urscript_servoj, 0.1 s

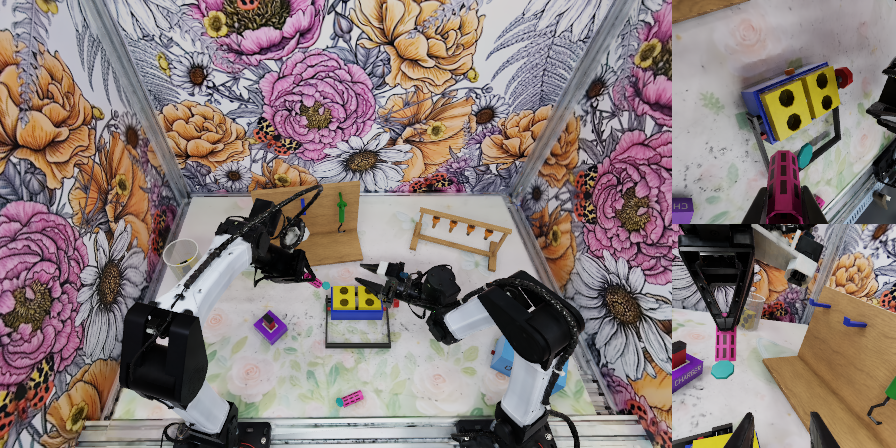R joints 29 108 33 77 -38 -14, 323 -5 159, 39 92 2, 88 -38 28, 32. L joints -14 92 75 -55 33 -5, 308 127 168, 10 -59 -80, -30 -79 54, 19. Camera -134 67 880, 65 -1 -76, -1 -100 0
servoj([0.4998, 1.8872, 0.5703, 1.3395, -0.6565, -0.2510]) # right
rq_move(166) # right
servoj([-0.2525, 1.6076, 1.3049, -0.9645, 0.5846, -0.0797]) # left
rq_move(202) # left

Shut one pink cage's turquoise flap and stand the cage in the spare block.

servoj([0.3969, 1.9098, 0.4895, 1.4258, -0.6746, -0.2509]) # right
rq_move(163) # right
servoj([-0.3245, 1.6180, 1.3757, -1.0420, 0.3932, -0.2104]) # left
rq_move(240) # left
